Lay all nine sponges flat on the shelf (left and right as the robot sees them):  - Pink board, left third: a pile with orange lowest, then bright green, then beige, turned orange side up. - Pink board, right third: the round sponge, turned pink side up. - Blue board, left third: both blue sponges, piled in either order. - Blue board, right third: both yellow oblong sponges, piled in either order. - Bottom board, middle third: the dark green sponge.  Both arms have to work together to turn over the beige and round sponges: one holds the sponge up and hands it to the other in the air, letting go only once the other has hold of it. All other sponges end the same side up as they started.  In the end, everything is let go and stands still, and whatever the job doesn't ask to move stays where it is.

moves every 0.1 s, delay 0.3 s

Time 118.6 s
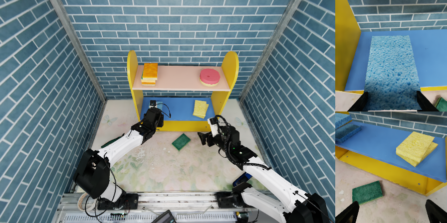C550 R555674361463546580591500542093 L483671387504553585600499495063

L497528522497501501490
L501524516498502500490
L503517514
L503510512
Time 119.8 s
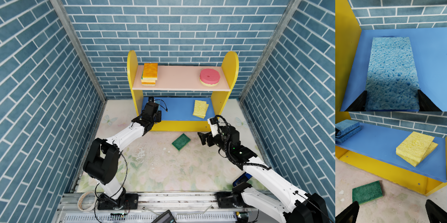C550 R555674361463547580591500542093 L479679397503558581600500497089

L500486483498501501500
L508479473499507501500
L516471466500512500500
L523469463502515500500
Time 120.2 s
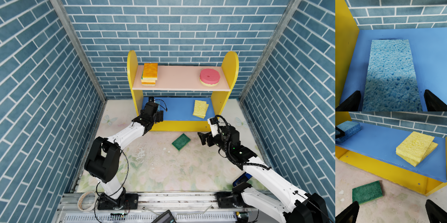C550 R555674361463547580591500542093 L479680398504558581600500496090

L530484462502518500500
L533500462502520500500
L530508468501518500500
L529510470503517499500
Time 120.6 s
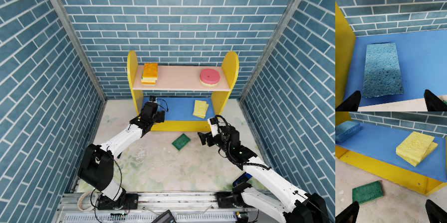C550 R555674361463547580591500542093 L484671391513555583599499486090

L528508471506517497500
L525507472507516496500
L524510472507516496500
L523511474507515496500
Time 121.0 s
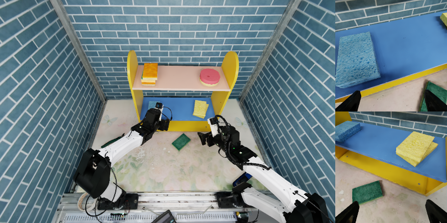C550 R555674361463547580591500542093 L493676382527556578595499468090

L524514472507516496500
L525515472506516496500
L527515474506517496500
L528515475506517496500
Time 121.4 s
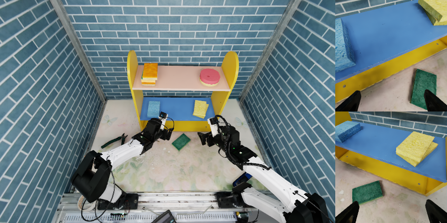C550 R555674361463547580591500542093 L500685373539554574589499454090

L527520476505516497500
L525524478503515498500
L521521481503513498500
L518515485503510498500
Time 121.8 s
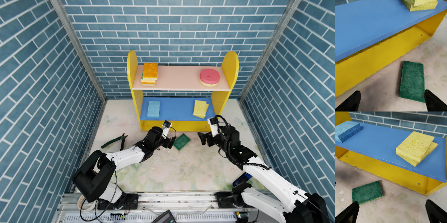C550 R555674361463547580591500542093 L506692365551551569580500441090

L514508488503508498500
L511507491502506498500
L508508493501505499500
L507511493500504500500
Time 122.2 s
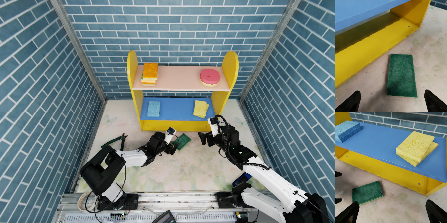C550 R555674361463547580591500542093 L512700360559550563573500432090

L506512493500503500500
L505511493
L505511493500503500500
L504511493
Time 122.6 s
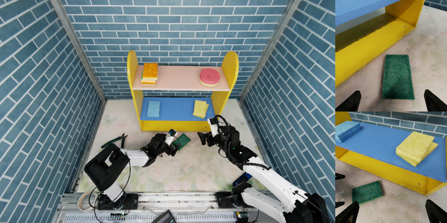C550 R555674361463547580591500542093 L514702360562549562570501429090

L504508494
L503506493
L502504494
L502503494
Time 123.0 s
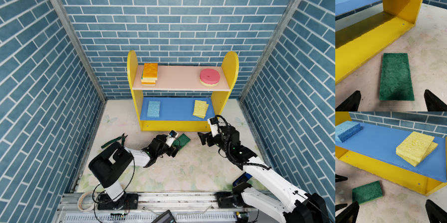C550 R555674361463547580591500542093 L515705360562549561570501428090

L501504493
L501505493
L500504494
L500502497
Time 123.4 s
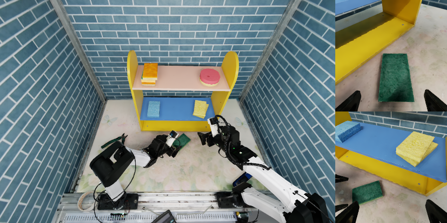C550 R555674361463547580591500542093 L516705360563548561569501428090

hold
hold
hold
L507507506501500498500
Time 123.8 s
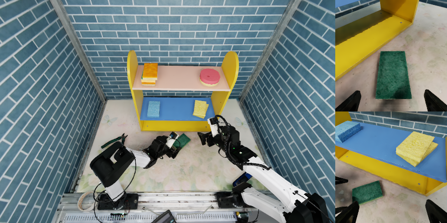C550 R555674361463547580591500542093 L516706358563549560568501427090

L514514513503499496500
L516525514502499498500
L516524514502499498500
L514512515503499497500
L511506514503499497500
L508499512503498497500
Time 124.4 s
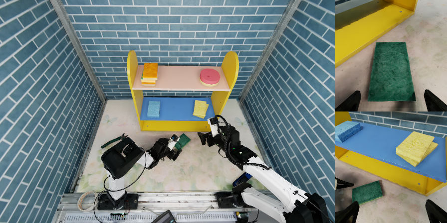C550 R555674361463547580591500542093 L518717358563552558568500426090

L504498509502498498500
L502498506
L502498506
L502498505
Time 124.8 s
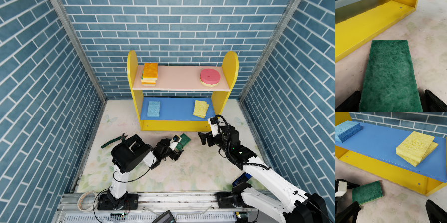C550 R555674361463547580591500542093 L520721360564550558567501426090

L502498505
L502498505
L501498504
L500498503500499500460
L499500502500499500460
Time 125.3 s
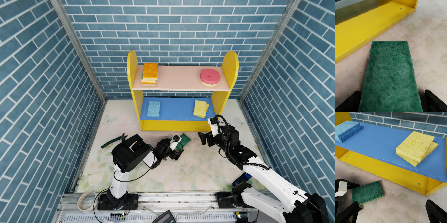C550 R555674361463547580591500542093 L521721361564550559567501426090

L499500501500499500468
L499500501500499500483
L499500501500500500483
L500500500500500500483
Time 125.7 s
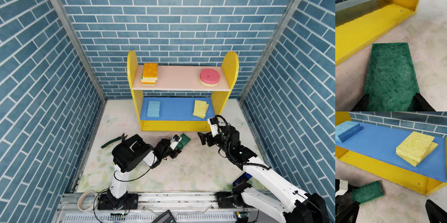C550 R555674361463547580591500542093 L521720362564549559568500426058

L497496497497500502490
L494491494495500504490
L492466493498500502490
L492441493501500499490
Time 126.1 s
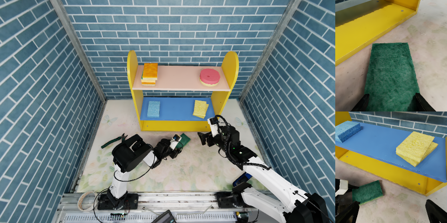C550 R555674361463547580591500542093 L521720362564549559568500427058

L494449494503500498490
L494474494
L493503494497500503490
L494512494495500504490
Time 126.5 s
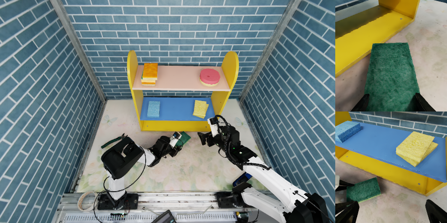C550 R555674361463547580591500542093 L520708361564548560568500427058

L495508496497500503490
L496506496
L497503497
L497502498
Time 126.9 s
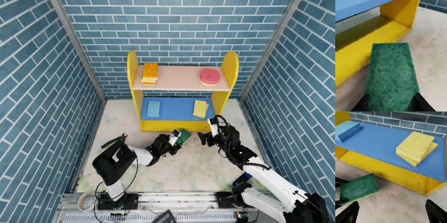C550 R555674361463547580591500542093 L520704361564548560568500427058

L498501498
L498500499
L499498499
L500497500
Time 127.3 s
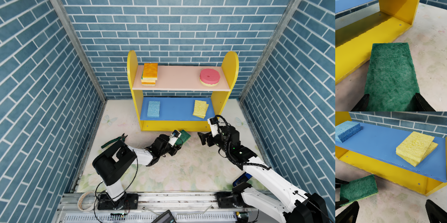C550 R555674361463547580591500542093 L519706360563550559568500427058

L501496500
L501496500
L501496501
L500497501
L500498501
hold
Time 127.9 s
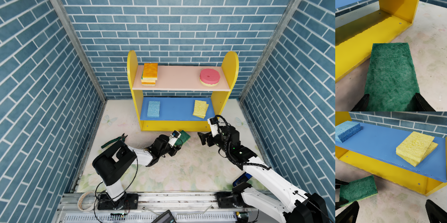C550 R555674361463547580591500542093 L519706360563550559568500427058

hold
L498491506502493499490
L495484513503485499490
L496485520505478497490
L500490526507475495490
L500498531507472495490
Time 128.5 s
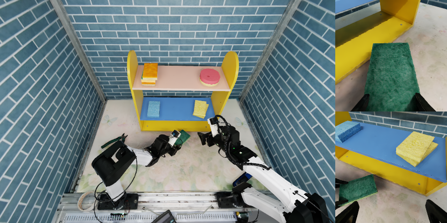C550 R555674361463547580591500542093 L518705360562549561570501429057

L498505535507470495490
L495507534507469495490
L494504533508469494490
L496502531509470493490
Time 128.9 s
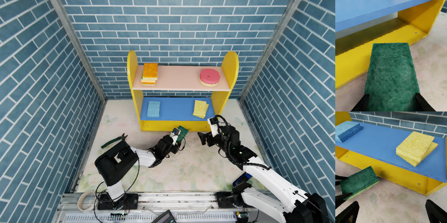C550 R555674361463547580591500542093 L518703365548545575584503445057

L498502529509471494490
L502505528509474494490
L505509527508476495490
L504514529506480496490
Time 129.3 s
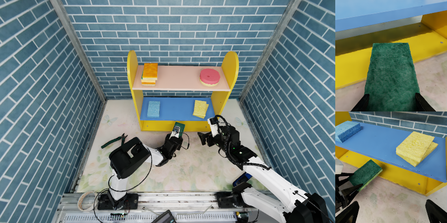C550 R555674361463547580591500542093 L518706374527539588595503469057

L502519529505484497490
L498520526503489499490
L497521523502493500490
L494518520501494501490
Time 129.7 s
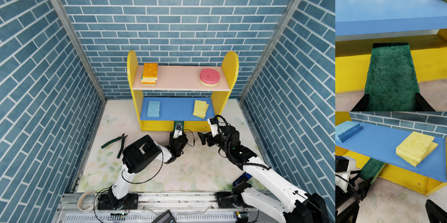C550 R555674361463547580591500542093 L521708382511532594599500488057

L494515518501495501490
L496512512501496501490
L497510507501497501490
L498510504
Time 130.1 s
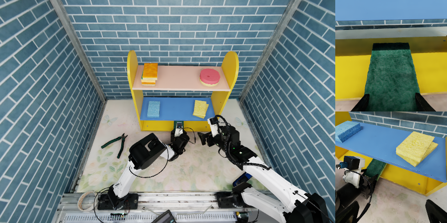C550 R555674361463547580591500542093 L521712388506531595600499494057

L498510504
L497510504500498502528
L497511504500498502528
L497509503500498502521
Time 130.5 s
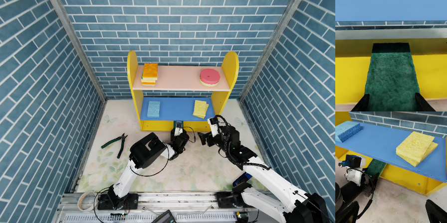C550 R555674361463547580591500542093 L521712389506530595600498495057

L497506502
L497502487502497500500
L496500471504496500500
L495501472504496500500
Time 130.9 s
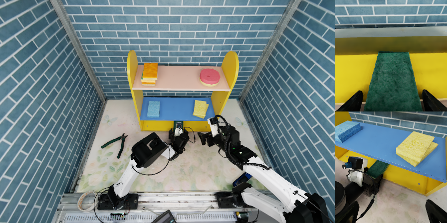C550 R555674361463547580591500542093 L520715390504530595600499496084

L499504467501499500500
L501501470
L498501478
L499497485
